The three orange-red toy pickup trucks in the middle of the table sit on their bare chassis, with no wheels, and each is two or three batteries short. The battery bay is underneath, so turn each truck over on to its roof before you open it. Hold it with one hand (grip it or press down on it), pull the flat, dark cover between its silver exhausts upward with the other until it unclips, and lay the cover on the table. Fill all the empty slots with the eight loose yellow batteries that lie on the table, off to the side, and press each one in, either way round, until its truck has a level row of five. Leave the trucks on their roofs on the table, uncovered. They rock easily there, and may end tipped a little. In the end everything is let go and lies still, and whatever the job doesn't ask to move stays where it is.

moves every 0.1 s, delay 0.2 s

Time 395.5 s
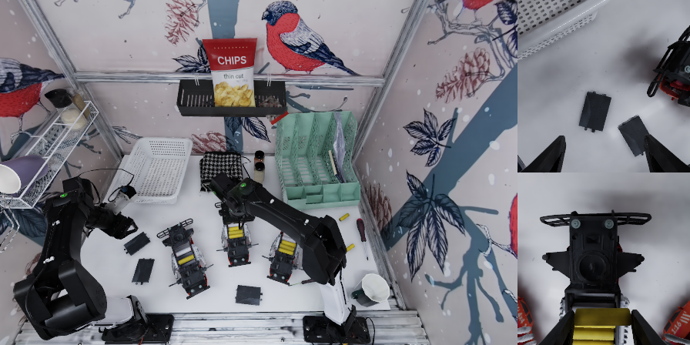C551 R482699355493596528598501521049 L395692347522592532586498449070

R497498502504502500500
R499498501503502500500
R499495500502502500500
R499495500
R500496499
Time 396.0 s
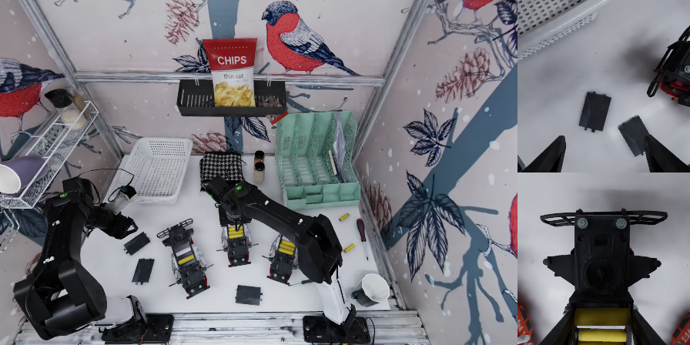C551 R481700356492595529598502520049 L395692347522592532586498449070

R500496499
R499496499
R499496499
R500496499
R500496500
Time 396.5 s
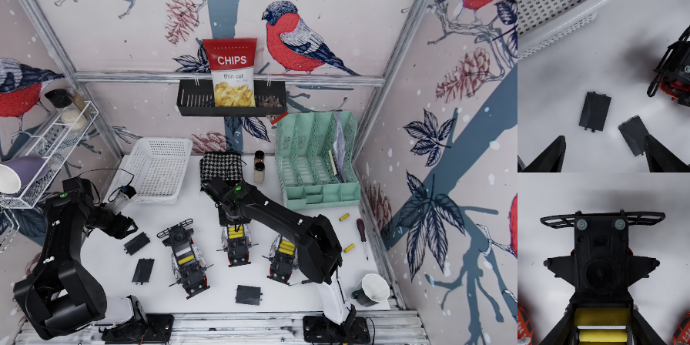C551 R481700356493595531598501519049 L395692347522592532586498449070

R500497500
R500496500
R500497501
R499497501
R500498500
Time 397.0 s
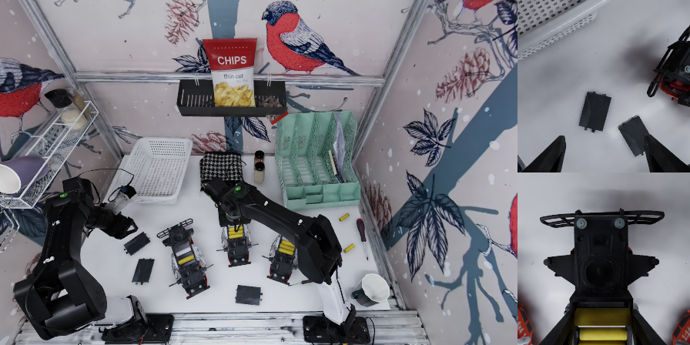C551 R481699356493595531598501518049 L395692347522592532586498449070

hold
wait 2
R500502500
R499504501
R499504501501499500514
R499505501501499500509
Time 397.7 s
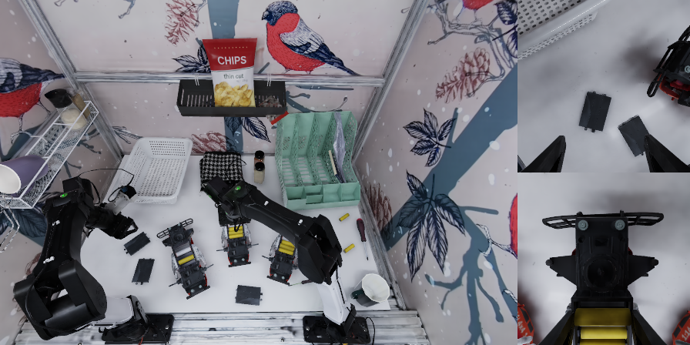C551 R481699356493595531598501518049 L395692347522592532586498449070

R500501501501499500505
R500498500
R501496499500500500495
R501495498500500500495
R501496498500499500466
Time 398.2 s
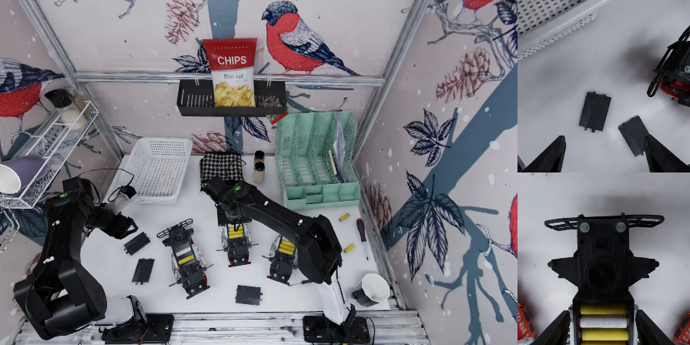C551 R481699356493595531598502518056 L395692347522592532586498449070

R500496499500499500468
R500499499500499500483
R500502499
R500509498
R501516497499499499500
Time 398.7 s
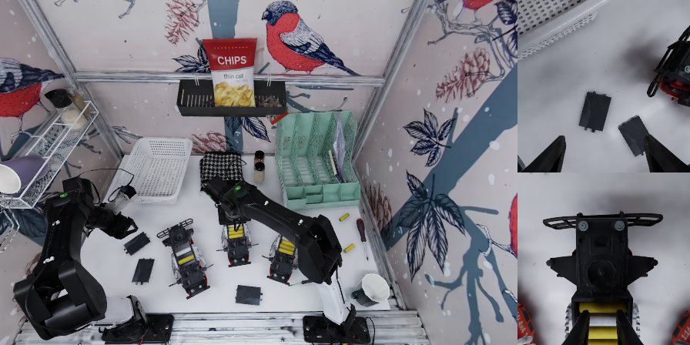C551 R481699356493595531598501518022 L395692347522592532586498449070

R505523492496499497500
R507524489494499495500
R506523488493499495500
R508525486492498494500
R507525486492498494500
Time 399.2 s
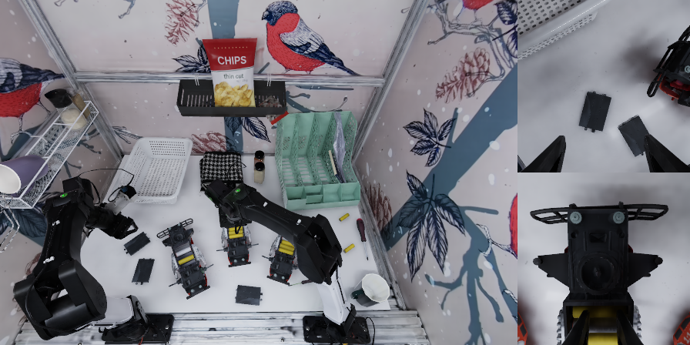C551 R482702355494595530598500518022 L395692347522592532586498449070

R507525487492498495500
R507525487492499495500
R507525487492499495500
R507525487492499495500
R507525487492498494500
R507525487492498495500
R507525487492498495500
R503508494497499499500
R500492501503500503500
R500483500502500503500
R501474499
R517468498
R533465496
R561472492500497500500
R581483490500494499500
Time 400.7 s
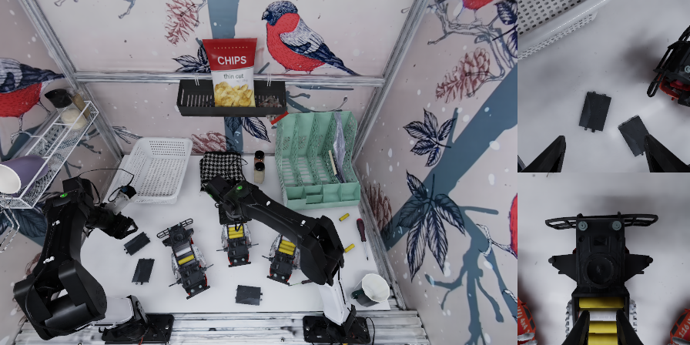C551 R483694355491594533598503519022 L395692347522592532586498449070

R590494489499491498513
R584496491500488500513
R576497493501485501517
R574498493501483501510
R574502492501482501514
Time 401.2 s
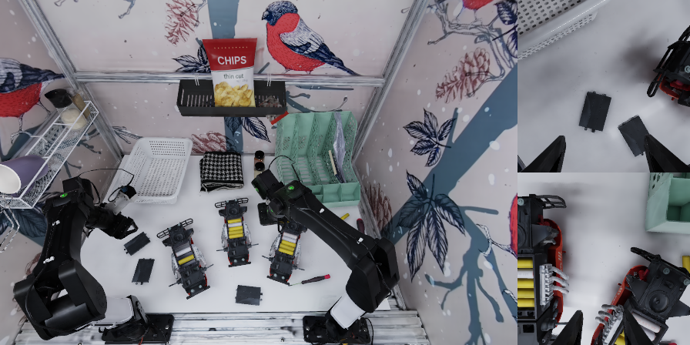C551 R516688351493594533598501520037 L395692347522592532586498449070

R574505491501481501510
R572512489501480502515
R570516488501478502510
R566527487501477502509
R562535488502476503500
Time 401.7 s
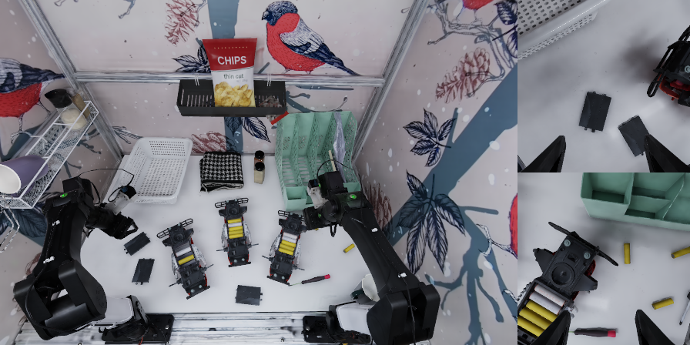C551 R556688347491594533596500528062 L395692347522592532586498449070

R555548489503475503500
R550556492504475503500
R540561496505476504500
R534559499506478503500
R519545503508482503500
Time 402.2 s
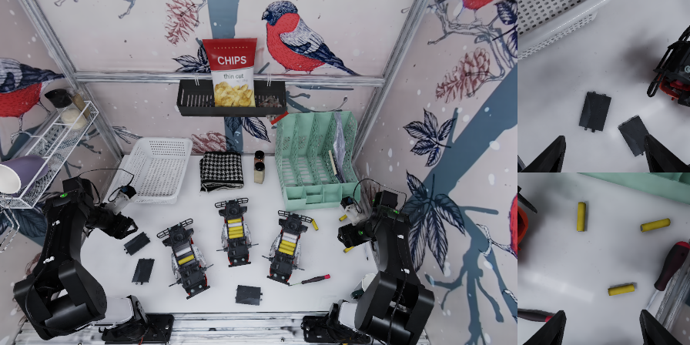C551 R582703341486595529592502540066 L395692347522592532586498449070

R507534506508485502500
R498519507507489502500
R495511505505493503500
R493507502504495504500
R492507500502497506500
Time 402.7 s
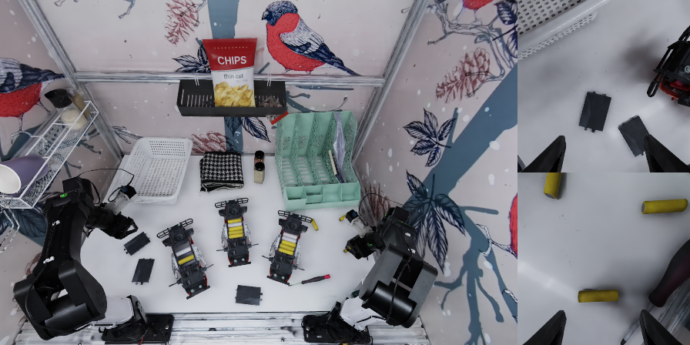C551 R591717341483594530585498553066 L395692347522592532586498449070

R491508498501497506500
R491508497500498506500
R492507497500499505500
R495504498500499504500
R498502499
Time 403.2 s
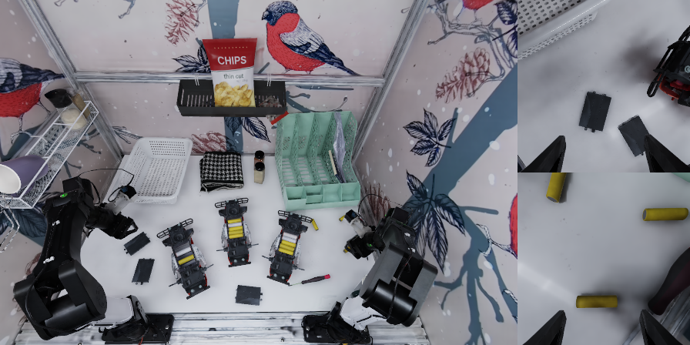C551 R590718341480593532583499556066 L395692347522592532586498449070

hold
hold
hold
hold
R500505499
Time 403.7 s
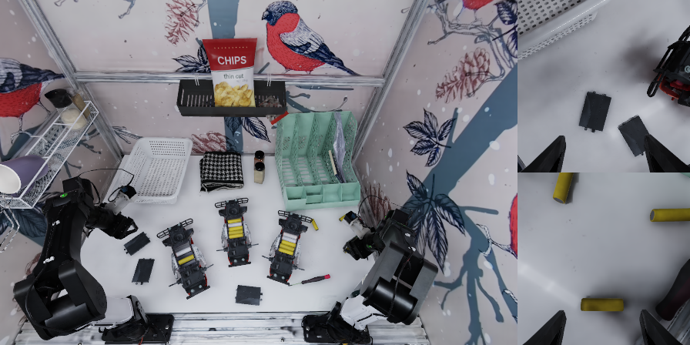C551 R590719341477592532583501556066 L395692347522592532586498449070

R500511498
R500517498499501500500
R501520499
R503516501
R504511502
R504505503
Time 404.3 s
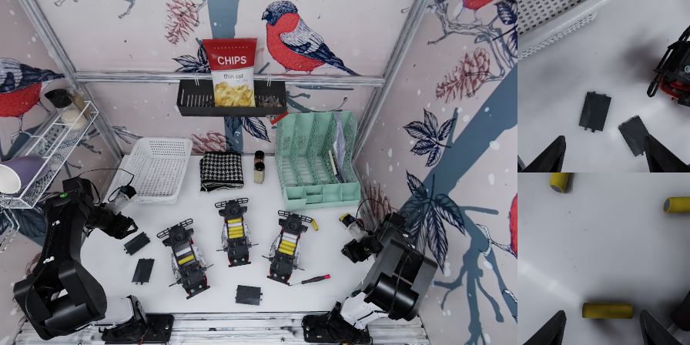C551 R589724340476592530583503556066 L395692347522592532586498449070

R503502503
R502501501
hold
hold
hold
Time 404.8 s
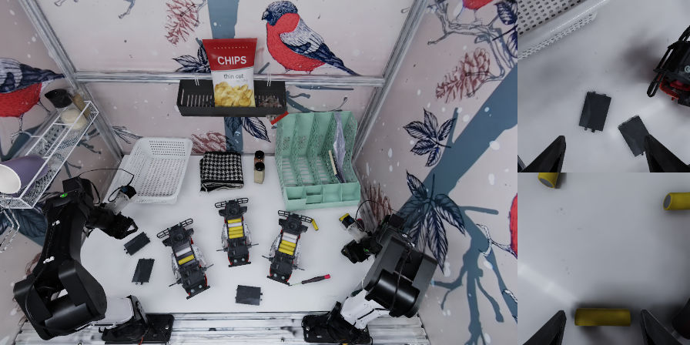C551 R590726341477592532583501556066 L395692347522592532586498449070

R500501499500501500476
R501501499500501499476
R501501500500501499487
R501500500500501499494
R501489499500501499494
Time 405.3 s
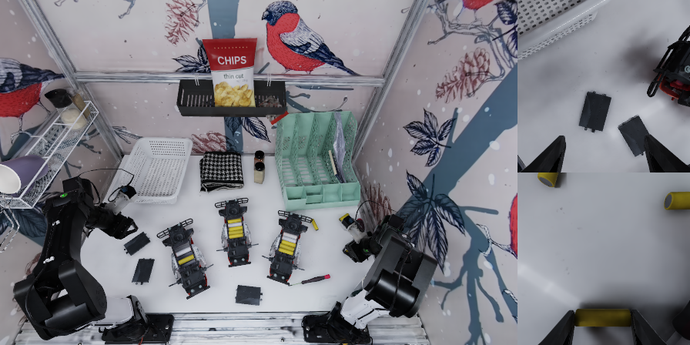C551 R589726341477592532583501556049 L395692347522592532586498449070

R500478499500501500494
R490454497500501500504
R480431498
R463422496
R445427490500502501500
R431444481496503503500
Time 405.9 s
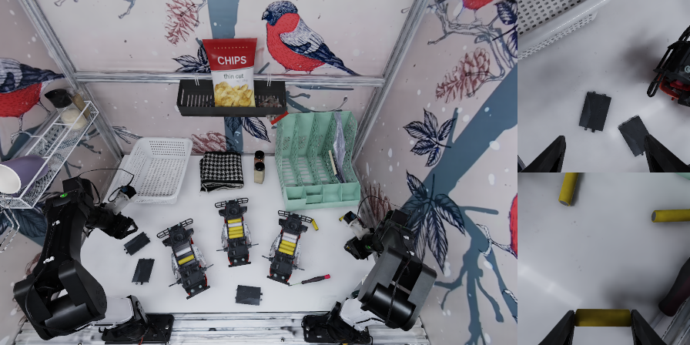C551 R587714341479591534583498555048 L395692347522592532586498449070

R427454477495505504500
R426463478495507503500
R427467480497509502500
R428474483498512501500
R429477487500514500500
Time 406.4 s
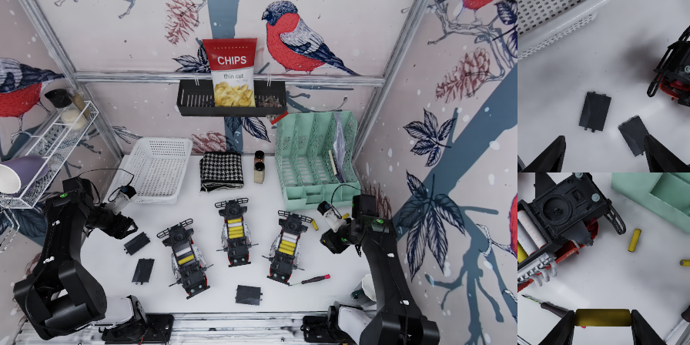C551 R553694334474591531578501562048 L395692347522592532586498449070

R430481491502516500500
R430482495504516501500
R429484499505517502500
R425484503507517503500
R420483504509516504500
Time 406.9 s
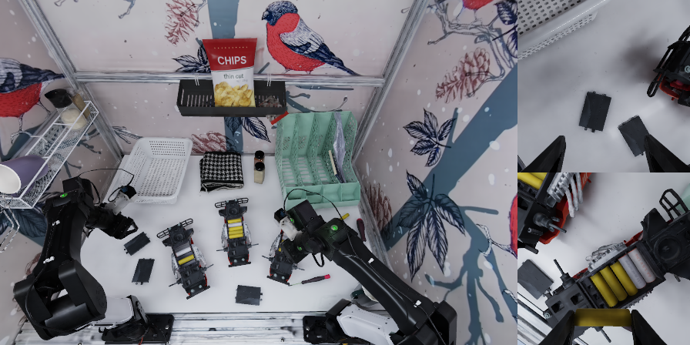C551 R524691325477594526578502563048 L395692347522592532586498449070

R417483504509514506500
R416483503509513506500
R415484503509512507500
R414486501508510507500
R415488499508509506500
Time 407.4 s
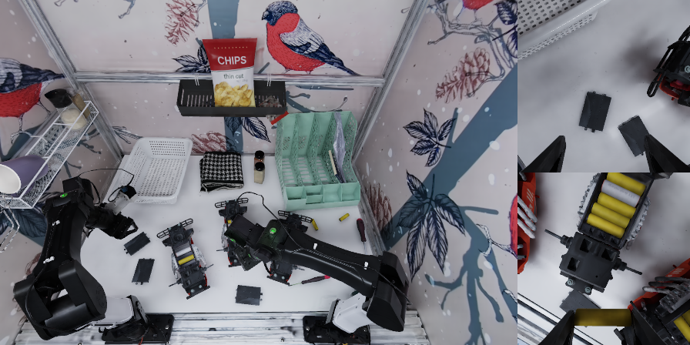C551 R492691321481594529582499557048 L395692347522592532586498449070

R418490498507508505500
R421492496506507504500
R436498496506506502500
R450504496505506501500
R474508498505505500500
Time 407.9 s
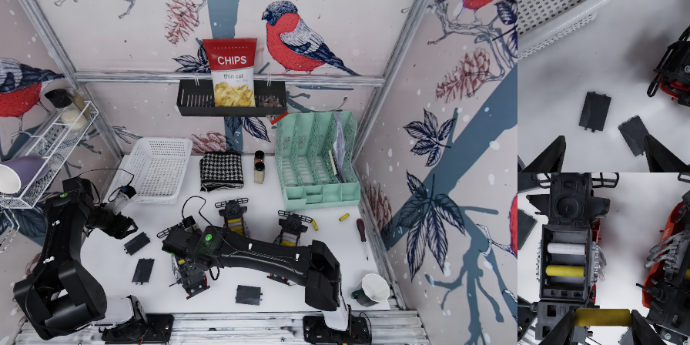C551 R453692319477591534585502553048 L395692347522592532586498449070

R490508501505504500500
R498501503505503500500
R498496504505502501500
R496493504505502502500
R496493504505502502500
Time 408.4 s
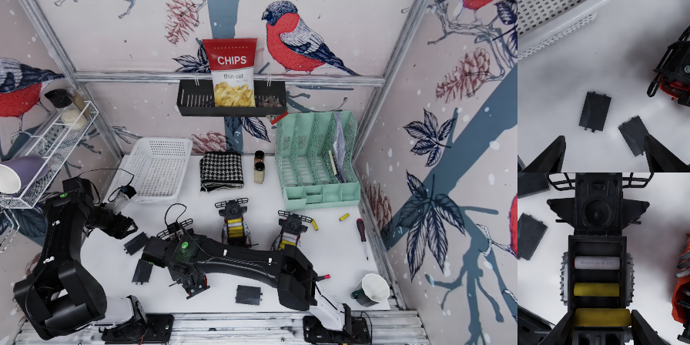C551 R447698317480592535587499550048 L395692347522592532586498449070

R496493503505502502500
R496493503505501502500
R495493502504501502500
R495494501503500502500
R496495501
R497496501
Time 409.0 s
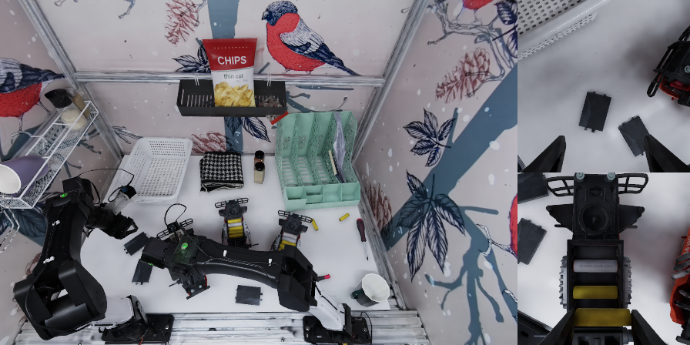C551 R447697318481591538587498549048 L395692347522592532586498449070

R497496501
R498497500
R499498500
hold
hold
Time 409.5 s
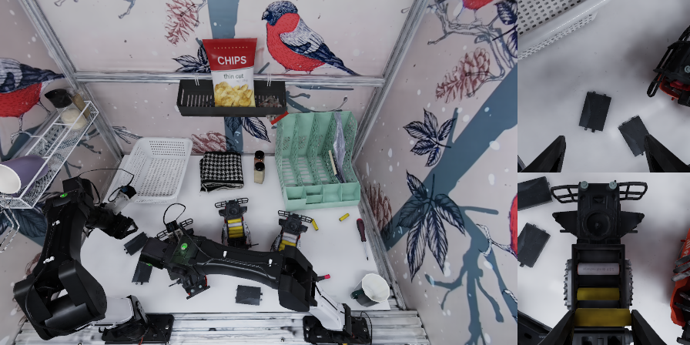C551 R446696318479590539587499549048 L395692347522592532586498449070

hold
R499505498499500501500
R497510497499500502500
R497513497
R500514497
R500508497
R500505498
R501502498
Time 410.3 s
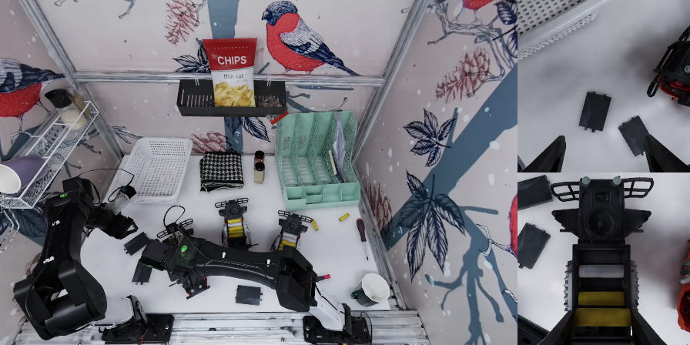C551 R445699318478589539587500549048 L395692347522592532586498449070

R502503497
R503503497
R503503497
R503502497
R501499498
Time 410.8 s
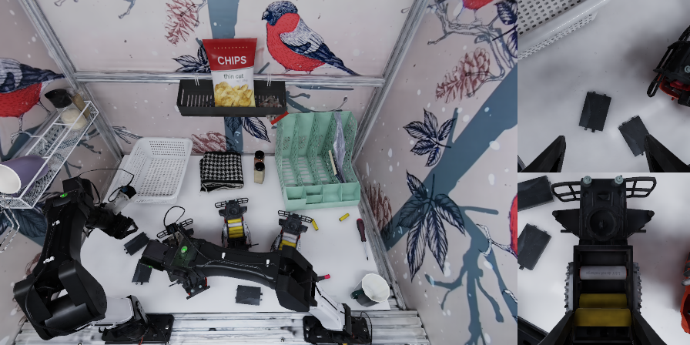C551 R445700318478589540587500549048 L395692347522592532586498449070

R500497498
R500496498
R500496499
R500496499
R500495500
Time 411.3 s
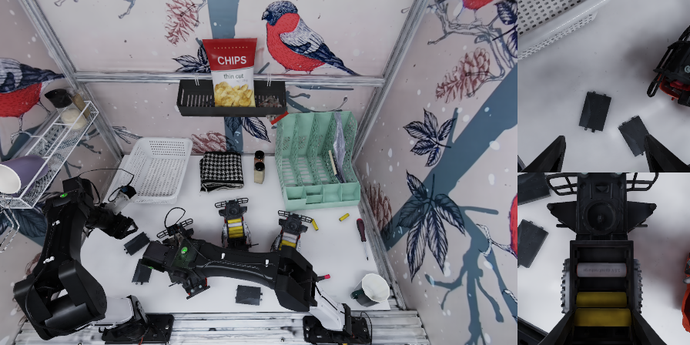C551 R445701318478590538587500549048 L395692347522592532586498449070

R500496500
R500496500
R500498500
hold
hold
hold
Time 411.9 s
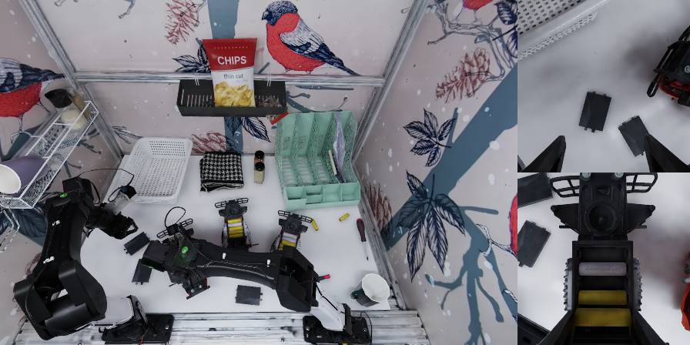C551 R445700318478590538587501549048 L395692347522592532586498449070

hold
R500502500
R500502500500500500514
R500502500500500500509
R500498500500500500505
R501494500
R500493501500500500495
R500492502500500500495
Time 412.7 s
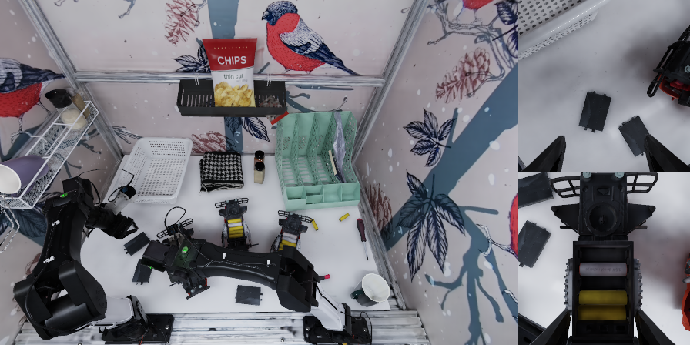C551 R445700318477589539587501549058 L395692347522592532586498449070

R499493502500500500466
R500496501500500500469
R501501501500500499484
R501505501
R502512501
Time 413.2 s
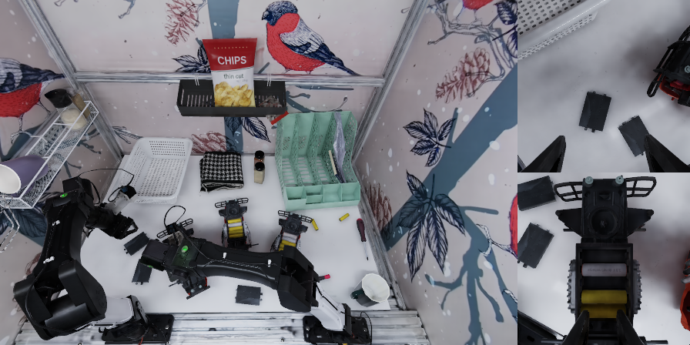C551 R445698318477589539587502549023 L395692347522592532586498449070

R503519500499500497500
R507525499498500494500
R508527498497500493500
R508528498496500492500
R510531498496500491500
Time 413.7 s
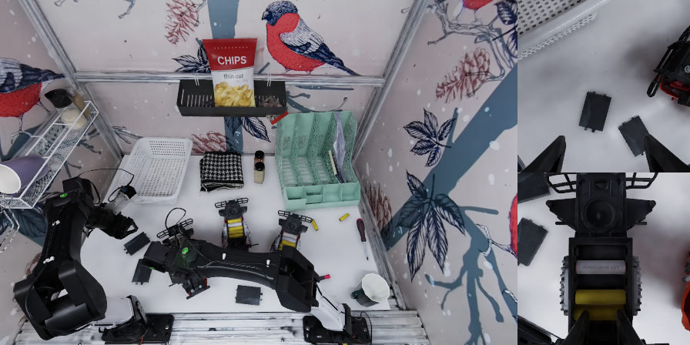C551 R446701317479590538587500549023 L395692347522592532586498449070

R508529498496500492500
R509529498496500492500
R508528498496500492500
R508529498496500492500
R508529498496500492500
R509529498496500492500
R509528499497500492500
R509528499497500492500
R504509499499500497500
R500490500501500502500
R500481500
R500471500
R516462511502500503500
R531457523502500505500
R552461540503502505500
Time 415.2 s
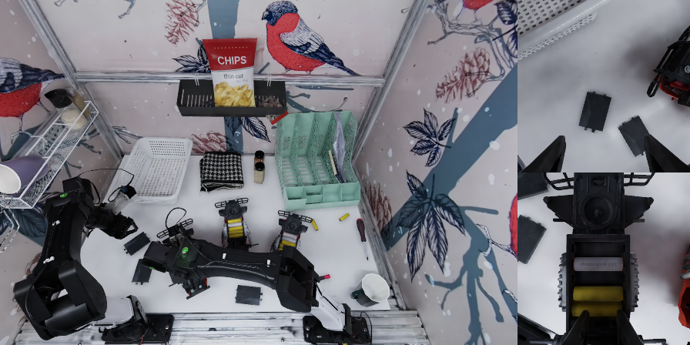C551 R447699317479590538587500549023 L395692347522592532586498449070

R560462557503505507500
R561468566505507508500
R558475564505507508500
R558482559506506508500
R558484557507506508500
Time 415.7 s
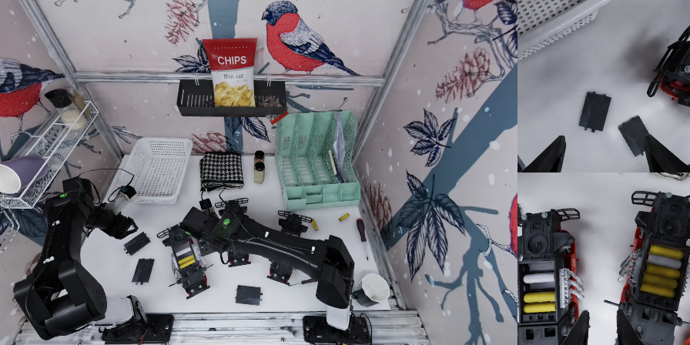C551 R472685336477588542592506539023 L395692347522592532586498449070

R562485554508506509500
R563484553510507509500
R566485549511507509505
R567486547513507508505
R569489542514507506505
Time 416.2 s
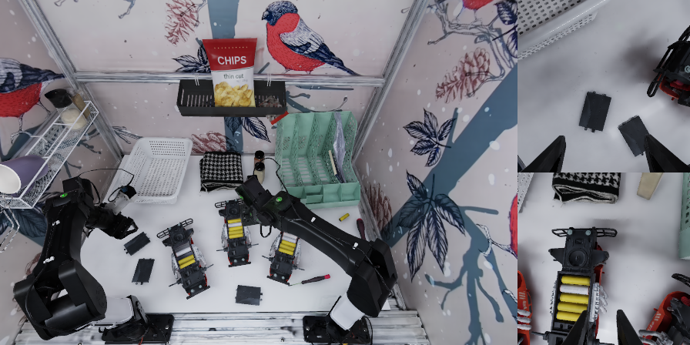C551 R502683357478584550597512523024 L395692347522592532586498449070

R571491538515506505500
R573493532517506503500
R576495529518505502500
R576498523519504500500
R576500520520503498500
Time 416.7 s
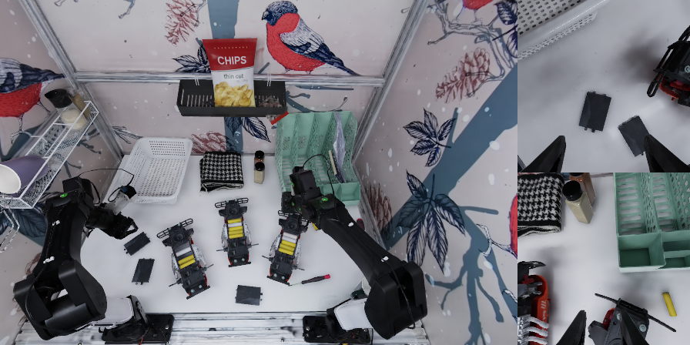C551 R536686368485577563599514506029 L395692347522592532586498449070

R572510511521500495500
R570518506521497492500
R547535498519489490500
R525545495518481488500
R493543495516474489500
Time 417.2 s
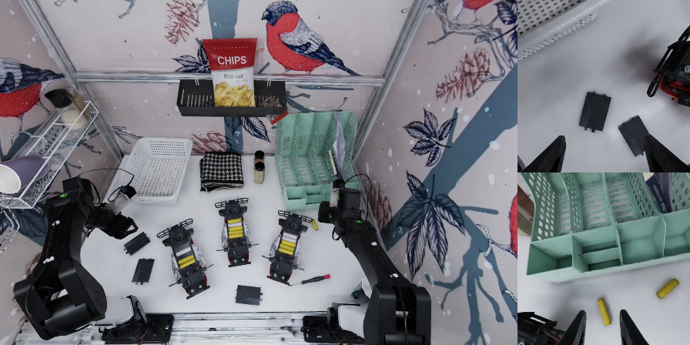C551 R569700366495569572599511496029 L395692347522592532586498449070

R474538497513471491500
R472519504513475493500
R477507508513480495500
R484495511512486496500
R490492510510491497500
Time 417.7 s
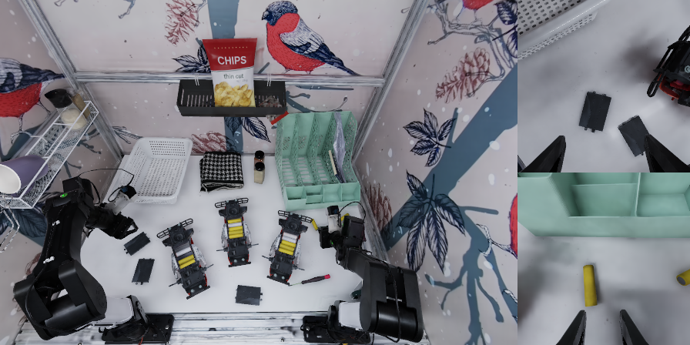C551 R565721359482567572598505520029 L395692347522592532586498449070

R495491509508494498500
R496494507505496498500
R497496505504496499500
R497497504503497499500
R498497504503497499500
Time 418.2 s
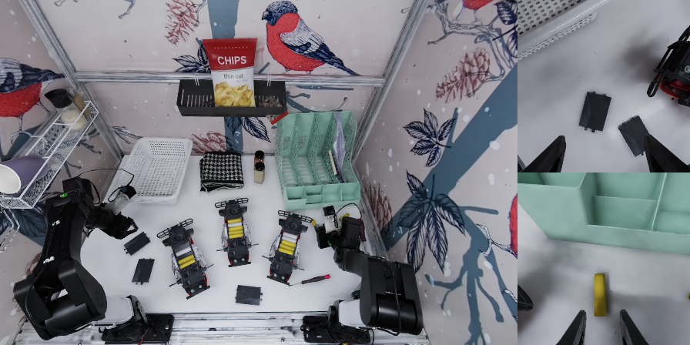C551 R562720360478563575596501528029 L395692347522592532586498449070

R499498502
hold
hold
hold
hold
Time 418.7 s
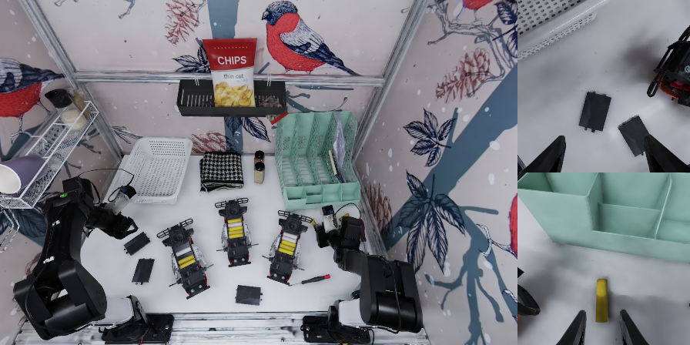C551 R562719361476561576595499531029 L395692347522592532586498449070

hold
R500506502
R498512505
R497517507
R496517510
R498510510
R500505510503502499500
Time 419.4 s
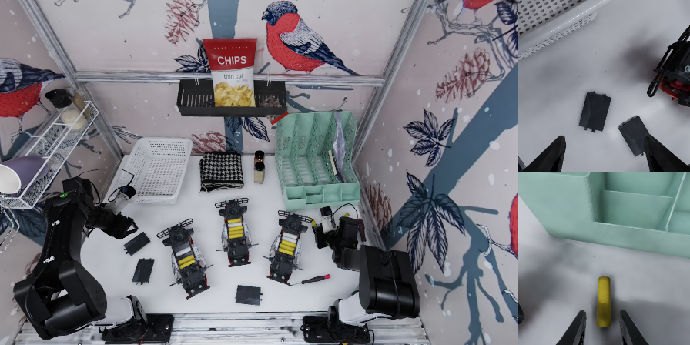C551 R560725362474563574595501532029 L395692347522592532586498449070

R502499508503503500500
R502497506502503500500
R502497504501503500500
R502498503
R502498503
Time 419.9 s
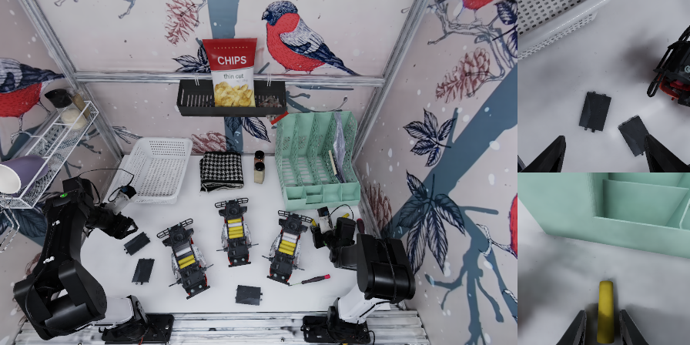C551 R560727364474562575594500533029 L395692347522592532586498449070

R502498503
R502498502
R501498502
R501498502
R500498502
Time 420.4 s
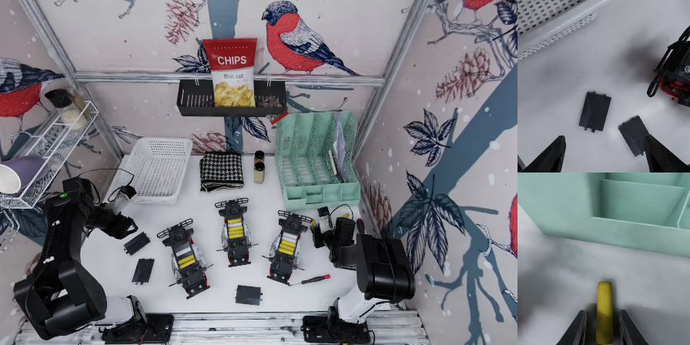C551 R560727364476562575595500531029 L395692347522592532586498449070

R501498502
R500498502
R500498501
R500498501
R500498501
R500498501
R500498501
R500498501
hold
R500499501501500500480
R500499500501500500480
R500499500500500500489
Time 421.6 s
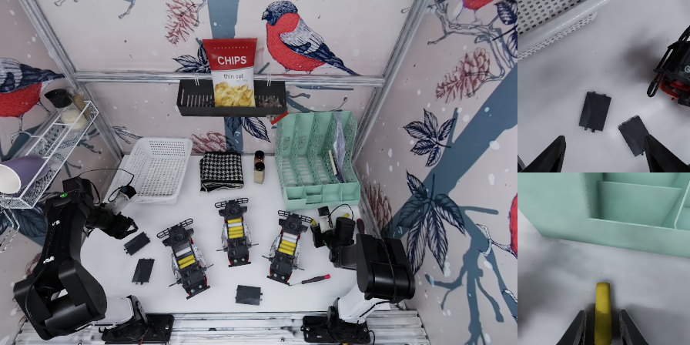C551 R560727365476562575595500530020 L395692347522592532586498449070

hold
R502490495
R504480490
R515459479500500500504
R524448468
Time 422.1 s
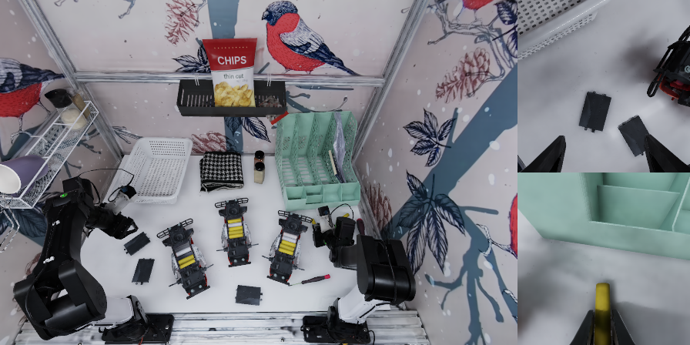C551 R560723364477560577595499530013 L395692347522592532586498449070

R508444463495492501500
R480447462491483501500
R444464464487472502500
R426478465484466502500
R414492465484463502500
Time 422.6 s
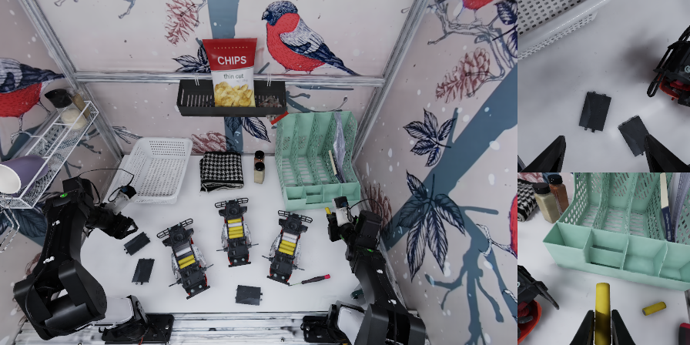C551 R563691358473552581593492536014 L395692347522592532586498449070

R414496467487463501500
R414500468490464500500
R416503471492465500500
R417505473494466499500
R418505474496467499500
